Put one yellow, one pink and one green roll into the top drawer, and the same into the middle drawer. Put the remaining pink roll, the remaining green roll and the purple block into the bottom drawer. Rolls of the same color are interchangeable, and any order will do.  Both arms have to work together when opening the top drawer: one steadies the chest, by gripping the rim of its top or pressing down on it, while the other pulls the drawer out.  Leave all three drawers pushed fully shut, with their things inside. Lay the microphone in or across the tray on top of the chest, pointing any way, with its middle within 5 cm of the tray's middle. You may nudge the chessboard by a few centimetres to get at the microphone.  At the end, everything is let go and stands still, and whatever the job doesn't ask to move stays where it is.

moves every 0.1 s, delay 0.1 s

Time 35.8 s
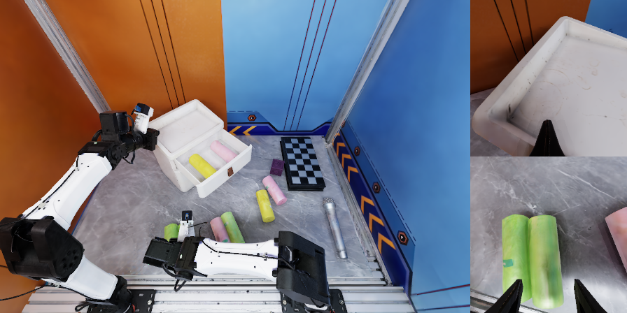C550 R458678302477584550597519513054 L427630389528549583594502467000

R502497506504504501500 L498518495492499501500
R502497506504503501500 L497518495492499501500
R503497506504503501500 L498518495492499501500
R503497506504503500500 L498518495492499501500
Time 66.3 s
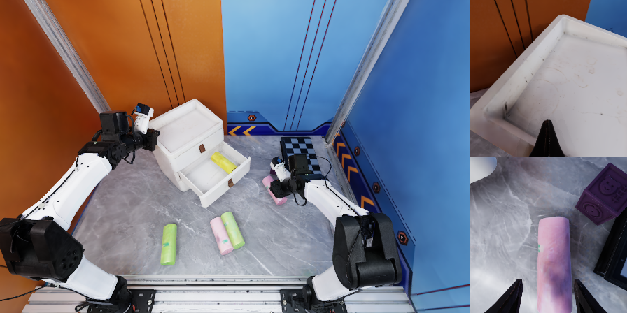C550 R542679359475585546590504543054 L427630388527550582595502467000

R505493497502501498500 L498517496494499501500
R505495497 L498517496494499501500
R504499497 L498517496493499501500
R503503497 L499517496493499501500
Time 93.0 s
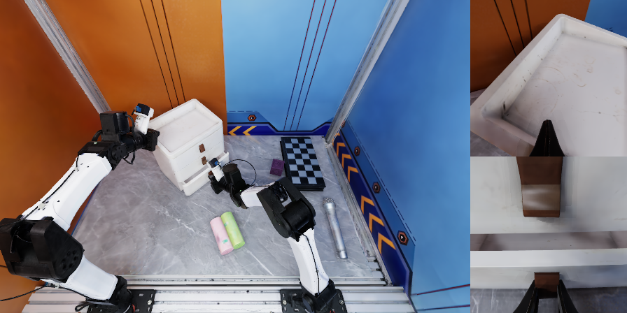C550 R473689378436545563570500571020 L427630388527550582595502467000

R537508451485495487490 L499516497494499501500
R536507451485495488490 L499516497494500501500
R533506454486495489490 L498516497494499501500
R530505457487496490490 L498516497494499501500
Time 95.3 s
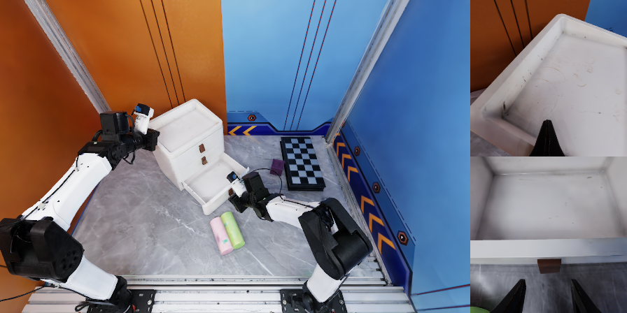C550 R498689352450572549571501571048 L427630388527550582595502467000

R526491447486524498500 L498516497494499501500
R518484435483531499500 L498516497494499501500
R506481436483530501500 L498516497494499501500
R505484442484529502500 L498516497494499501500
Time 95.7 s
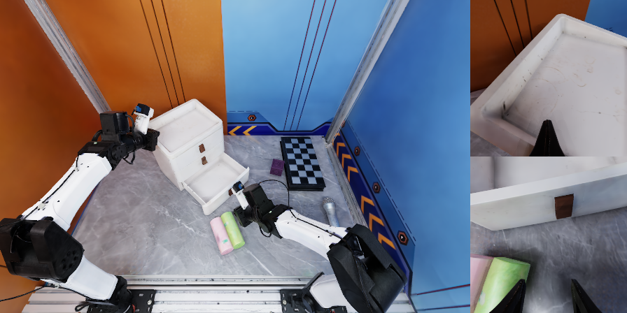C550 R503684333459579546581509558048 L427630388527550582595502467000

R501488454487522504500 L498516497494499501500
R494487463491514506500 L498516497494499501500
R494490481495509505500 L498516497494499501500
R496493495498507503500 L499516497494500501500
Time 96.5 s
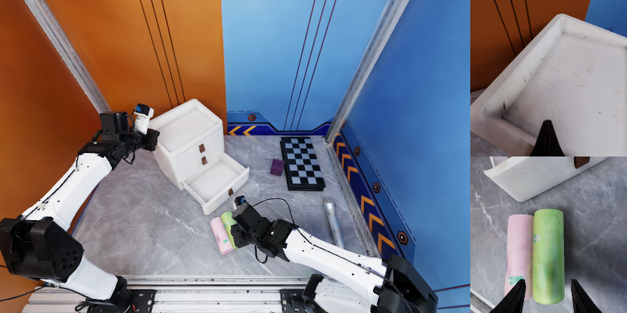C550 R502679314463584540590520540048 L427630388527550582595502467000

R494494508503502502500 L498516497494499501500
R494494507503501502500 L499516497494500501500
R493494506503500502500 L498516497494499501500
R494494505502500502500 L498516497494499501500
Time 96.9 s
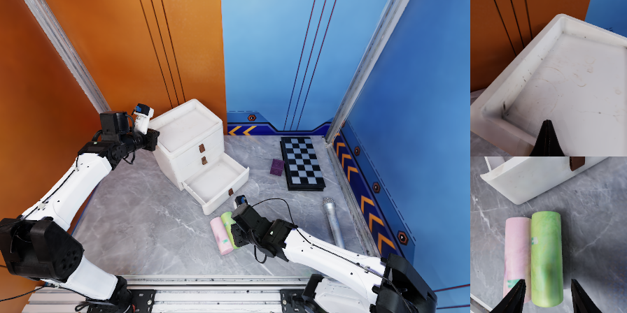C550 R502679315464584541590520538048 L427630388527550582595502467000

R496496503 L499516497494500501500
R498498501 L499516497494500501500
L499516497494500501500
L499516497494500501500
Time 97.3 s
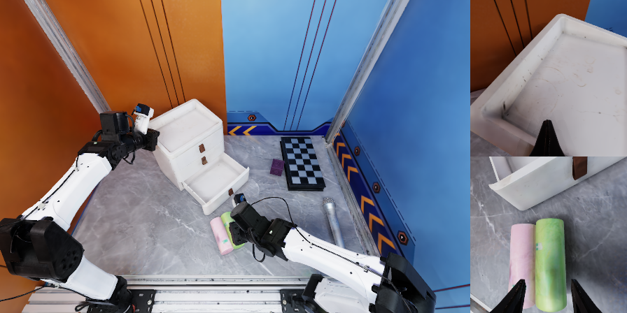C550 R500677316463582543590521538048 L427630388527550582595502467000

L499516497494500501500
R491509506502498503507 L499516497494500501500
R481517513504497506507 L499516497494499501500
R480531514503497505505 L499516497494500501500
R484541510502498503500 L499516497494500501500
R494540504499499499500 L498516497494499501500
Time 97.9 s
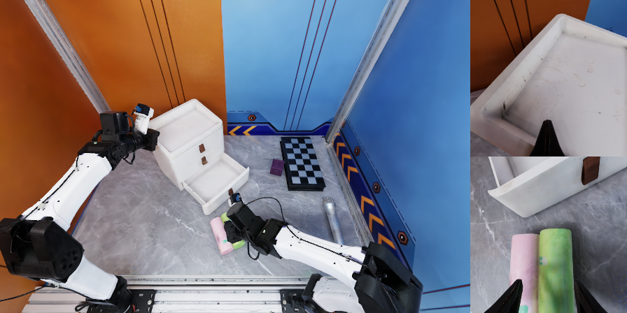C550 R496683319460580544589522539054 L427630388527550582595502467000

R500536500498500497500 L499516497494499501500
R502522498 L499516497494500501500
R506519495498499497500 L498516497494499501500
R509516492497499496500 L498516497494499501500
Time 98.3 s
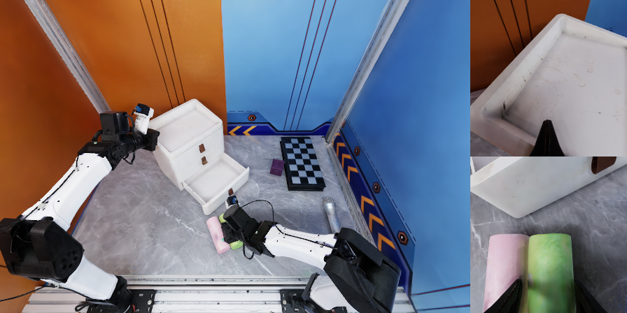C550 R493690321461580545589522539055 L427630388527550582595502467000

R508512493497499497500 L499516497494500501500
R507510494498499498500 L498516497494499501500
R507510494498499498500 L499516497494499501500
R506509494498499498500 L499516497494500501500
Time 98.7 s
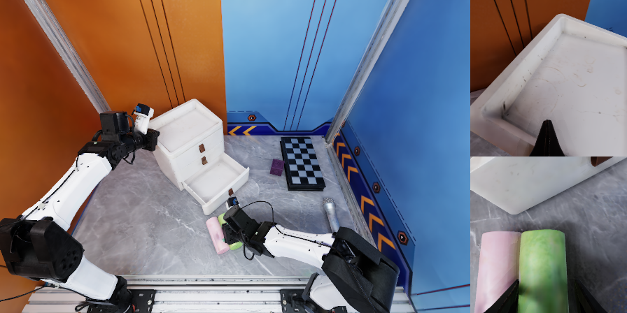C550 R494692321461581544590522539055 L427630388527550582595502467000

R505507495498499498500 L498516497494499501500
R502503497 L498516497494499501500
R501502498 L499516497494500501500
R501502499 L498516497494499501500
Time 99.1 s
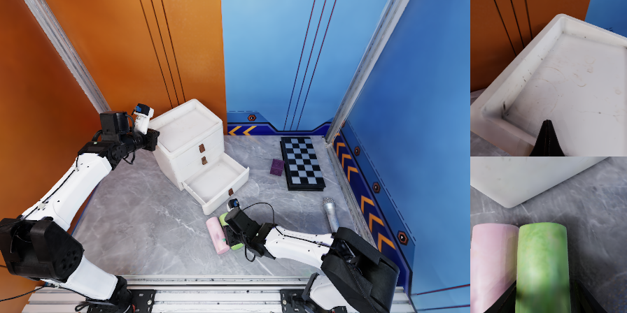C550 R495693320462582543590521539055 L427630388527550582595502467000

R501502499 L499516497494499501500
R501501499 L499516497494500501500
L498516497494499501500
L498516497494499501500
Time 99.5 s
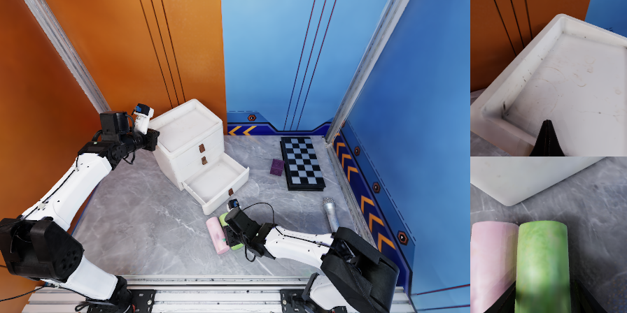C550 R495694319462582543589521539055 L427630388527550582595502467000

L499516497494500501500
L498516497494499501500
R500500500500500500460 L498516497494499501500
R501499500500500500460 L499516497494500501500
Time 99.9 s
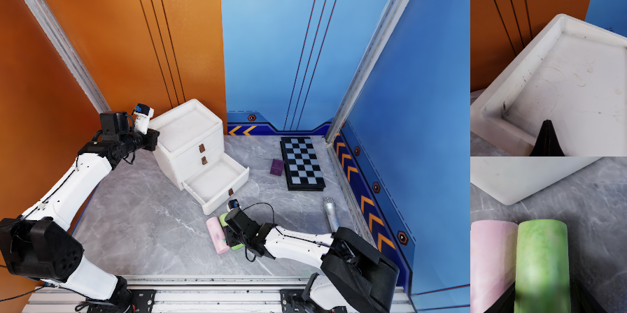C550 R495694319462582542590521539049 L427630388527550582595502467000

R501499500500500500460 L499516497494499501500
R500499500500500500460 L499516497494500501500
R508488494499500497460 L498516497494499501500
R517478489498499494460 L498516497494499501500
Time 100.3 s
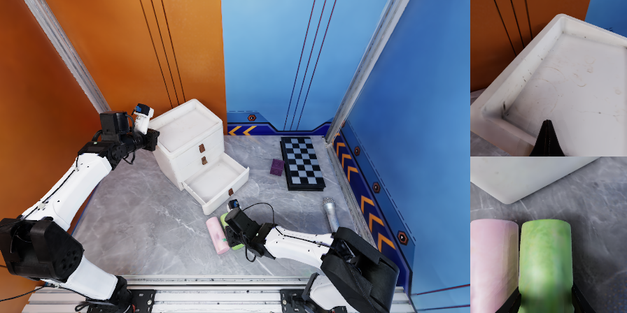C550 R496694319462583542590521539041 L427630388527550582595502467000

R514459495502497495490 L499516497494500501500
R504443507507496499490 L498516497494499501500
R482438524513492502490 L498516497494499501500
R469442535516489504490 L499516497494500501500
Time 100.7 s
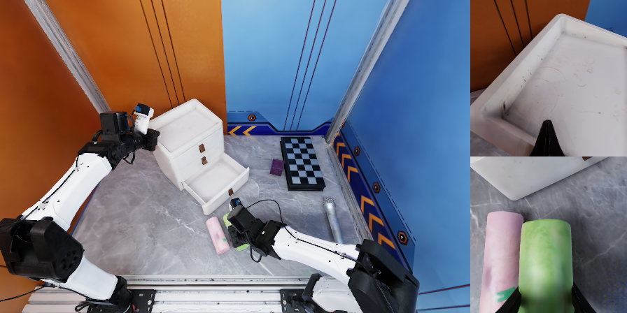C550 R498684317464584541589517543041 L427630388527550582595502467000

R461454545513485501490 L499516497494500501500
R456464551510482498490 L499516497494500501500
R454472558506481496490 L499516497494500501500
R454477560504481494490 L499516497494499501500
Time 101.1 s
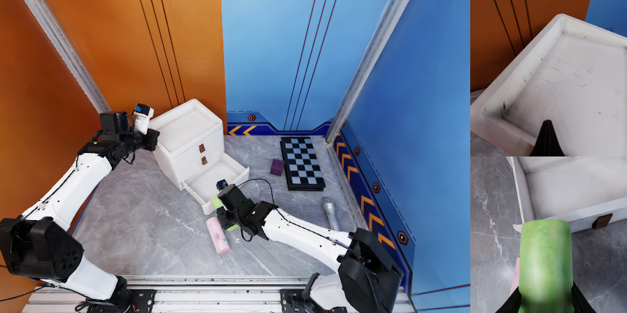C550 R487672331459579545582511556041 L427630388527550582595502467000

R458483557501483493490 L499516497494500501500
R463488554499484492490 L499517497494500501500
R470492544498487493490 L498516497494499501500
R476493537498490494490 L499516497494500501500
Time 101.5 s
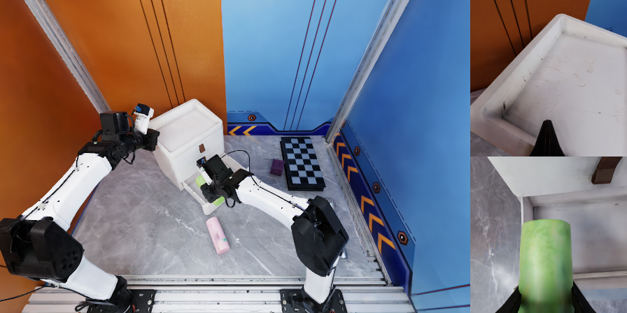C550 R473668351458582539574505567041 L427630388527550582595502467000

R481498529499492496490 L499516497494500501500
R482500526501493498490 L499516497494500501500
R485508521502495501490 L499516497494500501500
R487514519503497502490 L499516497494500501500
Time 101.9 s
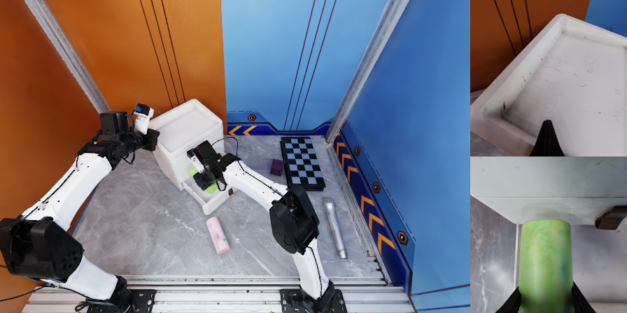C550 R466669361459584536569502573041 L427630388527550582595502467000

R491518514503499503490 L499516497494499501500
R492520512504500505490 L499516497494500501500
R495523508504500505490 L499516497494500501500
R496526506503500504490 L498516497494499501500
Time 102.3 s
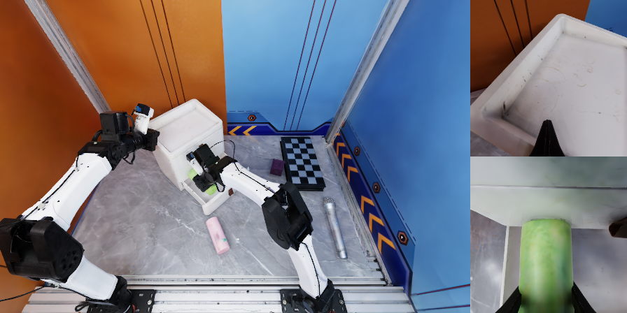C550 R465677363460585535567501574041 L427630388527550582595502467000

R495523507504500505490 L499516497494500501500
R494521508504500505490 L499516497494500501500
R498522506503502503490 L499516497494500501500
R502522505502503501490 L499516497494500501500
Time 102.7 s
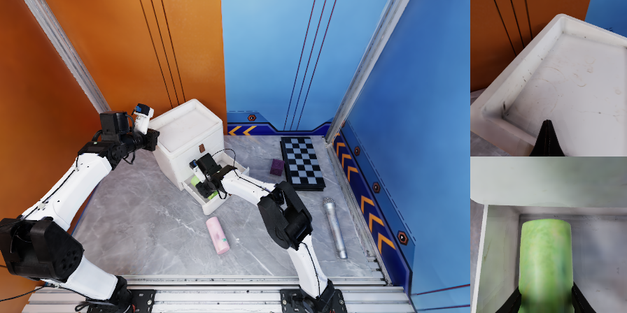C550 R466687361460585535567502574041 L427630388527550582595502467000

R502513506502503501490 L499516497494500501500
R499505508503503502490 L499516497494500501500
R498501508503502502490 L499516497494499501500
R498501508502502502490 L499516497494499501500
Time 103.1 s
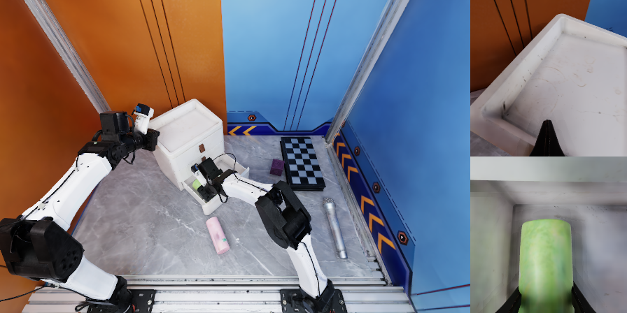C550 R467691361461585534568501574041 L427630388527550582595502467000

R498501507502502502490 L499516497494500501500
R498500507502502502490 L498516497494499501500
R499500506 L498516497494499501500
R500500505 L499516497494500501500
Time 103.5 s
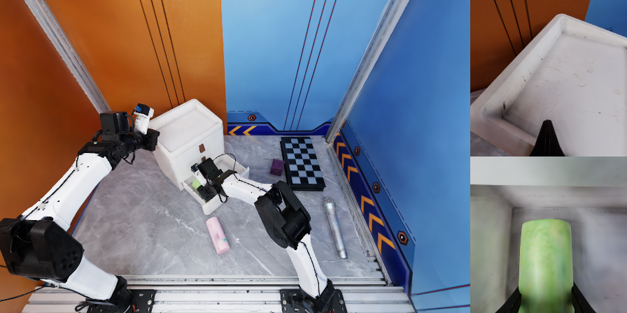C550 R466691361460584536568501573041 L427630388527550582595502467000

R500500503 L498516497494499501500
R501500502 L498516497494499501500
L499516497494500501500
L498517497494499501500
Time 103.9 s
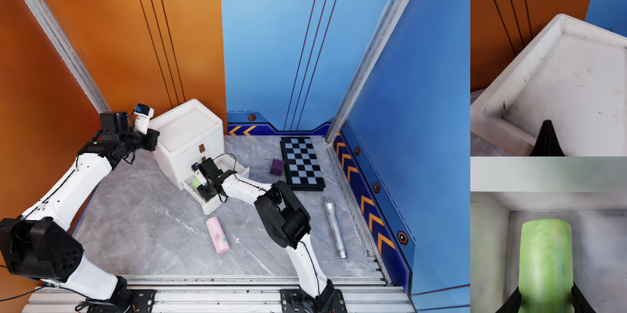C550 R466691363460584537569501572041 L427630388527550582595502467000

L499516497494500501500
R500499499500500499515 L499516497494500501500
R500499499500500499515 L499516497494499501500
R505485496498501497514 L499516497494500501500
R510472493496502495500 L499516497494499501500
R512455490498505496500 L498516497494499501500
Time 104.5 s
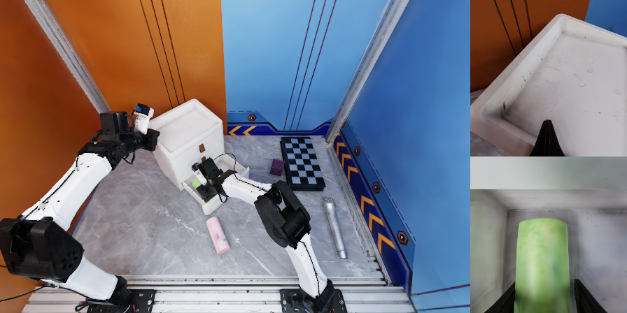C550 R467691362461585536569501572054 L427630388527550582595502467000

R511440489501508499500 L499516497494500501500
R515438473504513502500 L498516497494499501500
R516439459506516504500 L498516497494499501500
R521454439505518504500 L499516497494500501500
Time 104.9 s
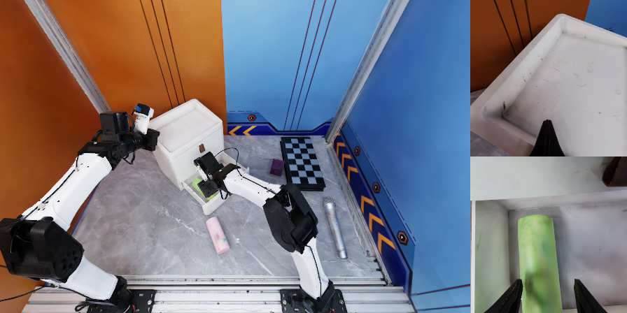C550 R471680359467586540576499565054 L427630388527550582595502467000

R523470427503518503500 L498516497494499501500
R526487426502519503500 L499516497494500501500
R528495429502520503500 L499516497494499501500
R528502437503519502500 L499516497494499501500
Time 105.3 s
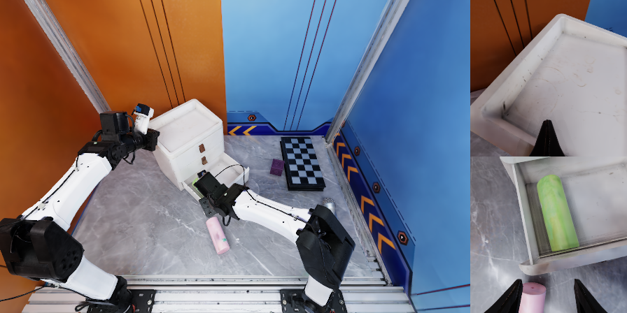C550 R478673335472585545584499554054 L427630388527550582595502467000

R526504444503517502500 L499516497494500501500
R520506452501512501500 L498516497494499501500
R514507457500506501500 L498516497494499501500
R509501473500504501500 L499516497494499501500
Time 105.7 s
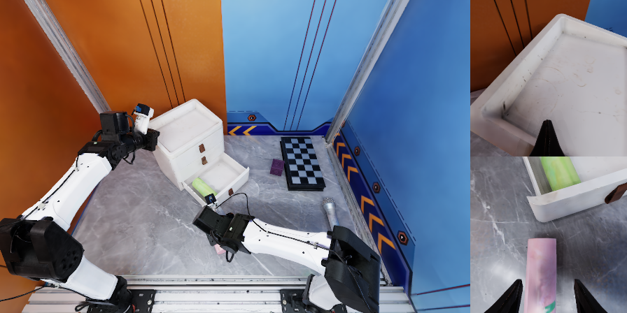C550 R484677316477585548590499544054 L427630388527550582595502467000

R508497487501503501500 L498516497494499501500
R506493497502503501500 L498517497494499501500
R506492499 L498516498494499501500
R506493499 L498516497494499501500
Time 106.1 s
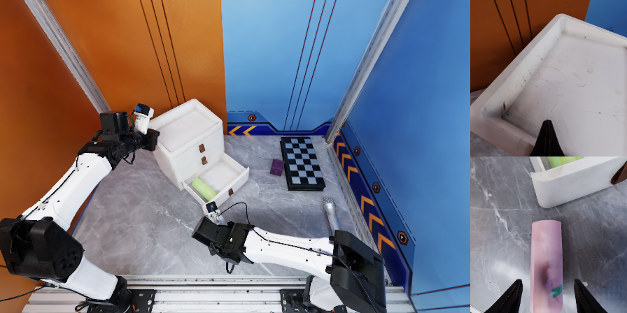C550 R485679311477585548591500543054 L427630388527550582595502467000

R506493499 L498516497494499501500
R505494499 L498516497494499501500
R504497498 L498516497494499501500
R503500498 L498516497494499501500
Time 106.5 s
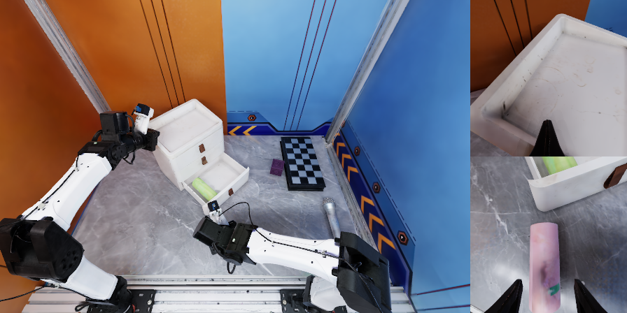C550 R485677311477584550591501541054 L427630388527550582595502467000

R502502498 L498516497494499501500
R501501498 L498517497494499501500
L498516497494499501500
L498516497494499501500
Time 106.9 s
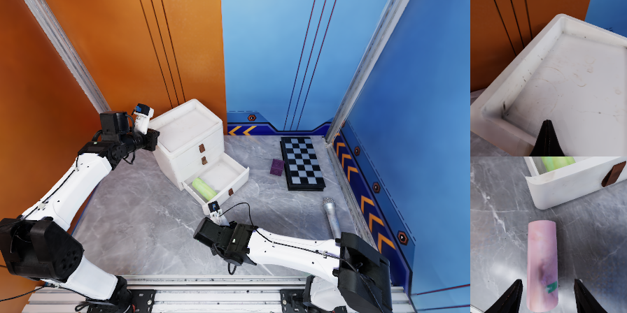C550 R486677311478584550591499541054 L427630388527550582595502467000

L498516497494499501500
L498516497494499501500
R488510504501499503520 L498516497494499501500
R476520508501497506520 L498516497494499501500
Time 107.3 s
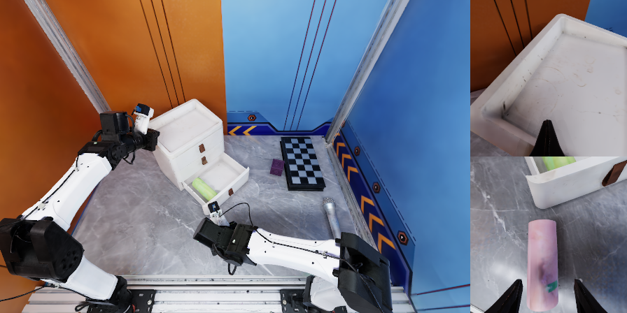C550 R486677311478584550591499542059 L427630388527550582595502467000

R475534510501497506511 L498516497494499501500
R477544510499496504500 L498516497494499501500
R488541509499498500500 L498516497494499501500
R495534508499500498500 L498516497494499501500
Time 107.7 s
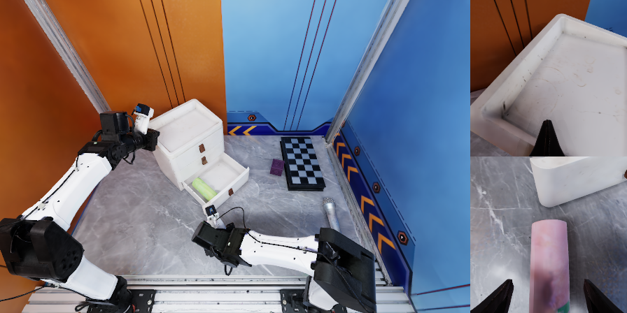C550 R483687312476584549590500543073 L427630388527550582595502467000

R497520508 L499516497494500501500
R498512507 L498516497494499501500
R498506506 L499516497494500501500
R498506506 L499516497494500501500
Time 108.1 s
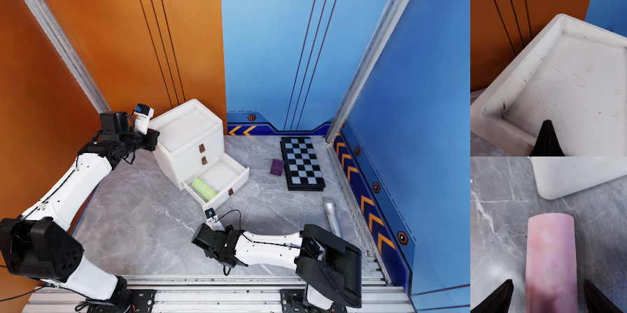C550 R482693313477584549590499543073 L427630388527550582595502467000

R499506504 L499516497494500501500
R499504502 L499516497494500501500
L499516497494500501500
L499516497494499501500
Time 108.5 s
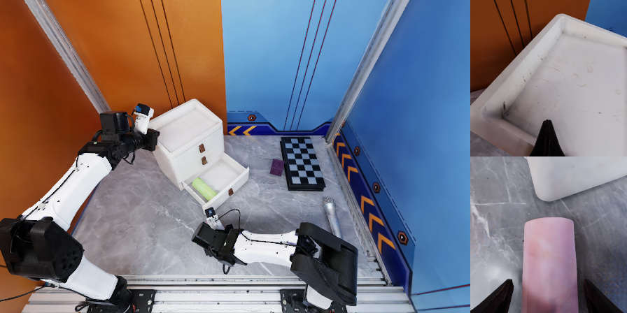C550 R482694314478584549591499542073 L427630388527550582595502467000

L499516497494499501500
L499516497494500501500
R500500499499500500460 L498516497494499501500
R500499499499500500460 L498516497494499501500
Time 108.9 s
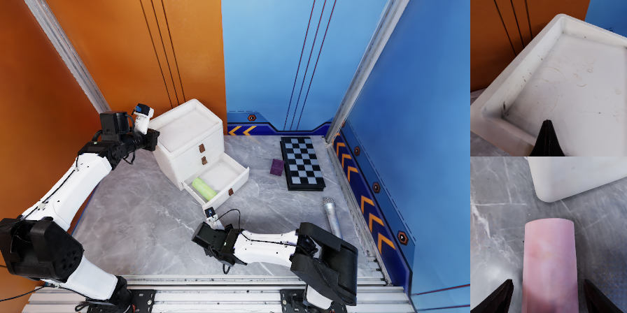C550 R482694314478584550590499543065 L427630388527550582595502467000

R500499499499500500460 L499516497494500501500
R500499499499500500460 L498516497494499501500
R507486495500500497460 L498516497494499501500
R514472492501501495460 L499516497494500501500
